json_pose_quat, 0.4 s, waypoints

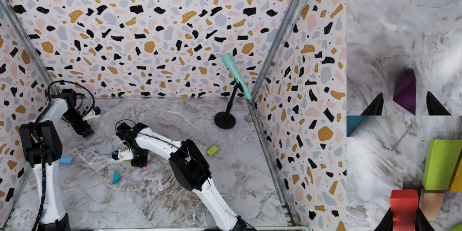R 307 55 35, 3 2 -100, 100 1 3, 29. L 490 351 38, 10 -13 -99, -78 -62 0, 57. Camera -129 -63 897, 64 -3 -77, -2 -100 3
{"right": {"position": [0.307, 0.055, 0.035], "rotation": [0.001, 0.702, 0.712, 0.018], "gripper": 0.029}, "left": {"position": [0.490, 0.351, 0.038], "rotation": [0.037, 0.897, -0.433, 0.076], "gripper": 0.057}}

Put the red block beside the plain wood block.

{"right": {"position": [0.307, 0.050, 0.020], "rotation": [0.004, 0.706, 0.709, 0.002], "gripper": 0.022}, "left": {"position": [0.491, 0.352, 0.036], "rotation": [0.037, 0.898, -0.430, 0.078]}}
